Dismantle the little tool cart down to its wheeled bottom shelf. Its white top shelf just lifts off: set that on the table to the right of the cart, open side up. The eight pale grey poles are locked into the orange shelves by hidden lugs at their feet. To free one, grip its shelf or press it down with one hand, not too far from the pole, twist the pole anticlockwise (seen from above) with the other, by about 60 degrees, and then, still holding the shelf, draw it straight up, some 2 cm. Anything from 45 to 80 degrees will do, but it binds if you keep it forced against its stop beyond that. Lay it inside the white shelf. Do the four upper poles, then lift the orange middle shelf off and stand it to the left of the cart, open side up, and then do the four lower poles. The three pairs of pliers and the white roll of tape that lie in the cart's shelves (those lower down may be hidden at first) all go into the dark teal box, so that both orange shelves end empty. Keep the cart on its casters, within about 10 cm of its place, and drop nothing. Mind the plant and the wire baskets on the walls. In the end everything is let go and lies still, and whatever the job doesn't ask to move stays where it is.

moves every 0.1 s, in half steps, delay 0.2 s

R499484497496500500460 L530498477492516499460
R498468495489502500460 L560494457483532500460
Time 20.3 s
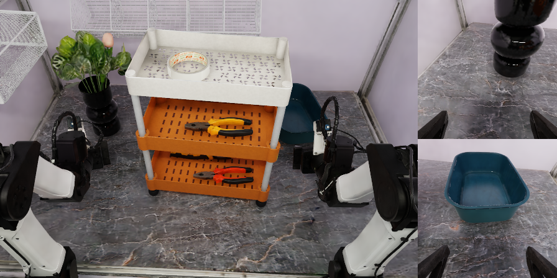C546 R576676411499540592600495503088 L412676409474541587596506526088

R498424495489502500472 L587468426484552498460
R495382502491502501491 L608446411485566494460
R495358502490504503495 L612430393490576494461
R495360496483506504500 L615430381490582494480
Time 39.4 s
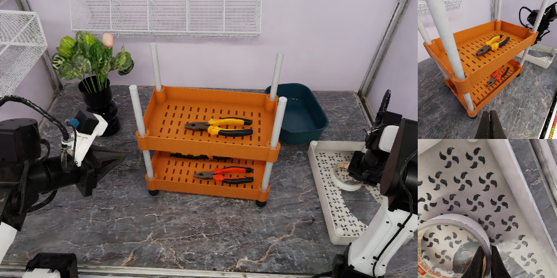C546 R611687391516595525587499450008 L458628359572534561564500424000

R502460507
R501470503
R502472505
R503470508507500498493
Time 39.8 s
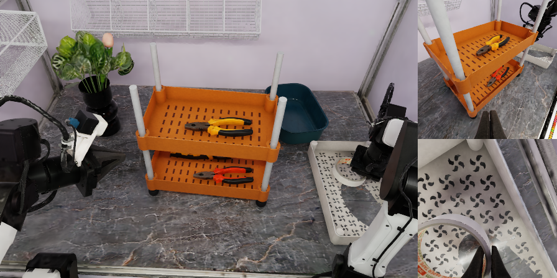C546 R611684391515596525587499450008 L458628359572534561564500424000

R505470510508502497493
R505470510508502497493
R505470510508500497493
R503476508507500498493
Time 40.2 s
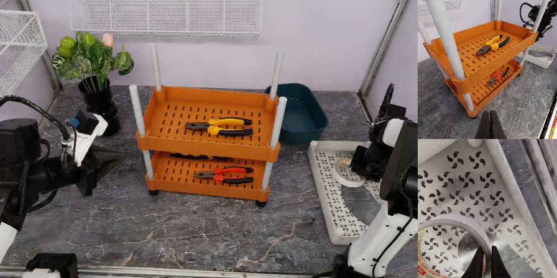C546 R611683391515596525587499450008 L458628359572534561564500424000

R500488504
hold
R499504497
hold
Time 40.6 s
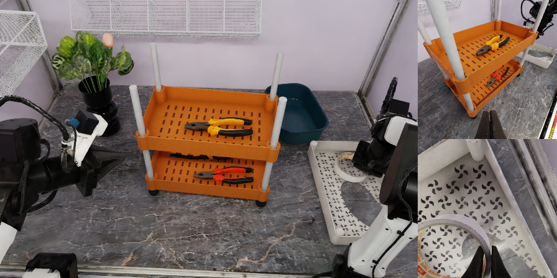C546 R611680392517594528587499450008 L458628359572534561564500424000

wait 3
R487486510495502502493 L506478524503490499500
R475468520490504503493 L510454545507480498500
R454442551492502503493 L542438563508478497500
R432432570492498505493 L564426578509476493500
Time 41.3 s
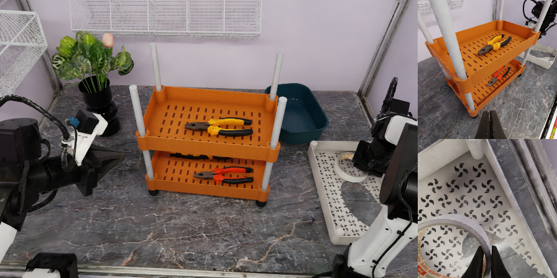C546 R610675395516595528586501450008 L460626361571535561566500425000

R423440588490496505493 L590428582505472493500
R423448599488498504493 L602434585501466496500
R431474613487500501493 L611442573500458500500
R436494621487500499493 L610450566499452504500
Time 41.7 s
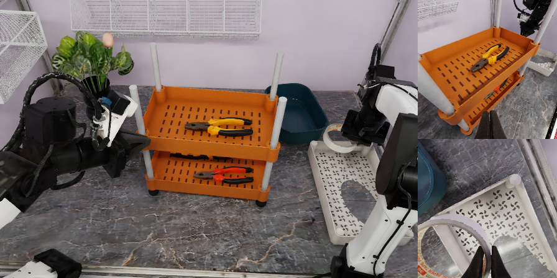C546 R600662411513594532589503454008 L476622368570539560566499424000

R440528622486500497493 L608464555497454501500
R441550625487500495493 L604470547499458497500
R444574616491496495493 L593482536500466494500
R447588610496492494493 L591490531501472492500
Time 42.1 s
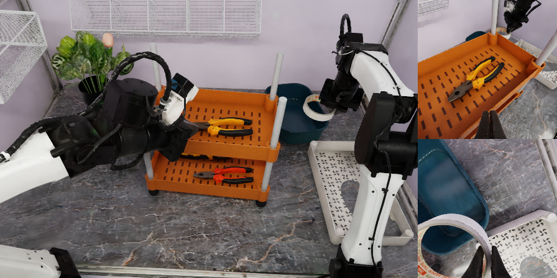C546 R589659436512594533590504457008 L499620374559547566574501433000

R457604584496490494493 L577504523501478492500
R463608574497488492493 L569512520503484493500
R477606547498488493493 L542520514504490495500
R486596535500490494493 L522522509504496495500
